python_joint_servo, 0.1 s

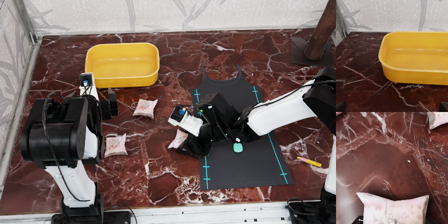R joints 53 105 47 9 -9 -9, 236 51 18, 27 61 -74, 91 -41 -1, 62. L joints -1 89 12 63 -6 -1, 363 314 101, 97 8 -23, 8 -100 -1, 93. Camera -315 130 883, 61 -3 -79, -5 -100 0
right.servo_j([0.931, 1.832, 0.819, 0.153, -0.154, -0.163])
right.gripper.move(0.062)
left.servo_j([-0.014, 1.547, 0.206, 1.106, -0.105, -0.015])
left.gripper.move(0.093)

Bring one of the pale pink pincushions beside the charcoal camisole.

right.servo_j([0.932, 1.828, 0.826, 0.153, -0.157, -0.171])
right.gripper.move(0.042)
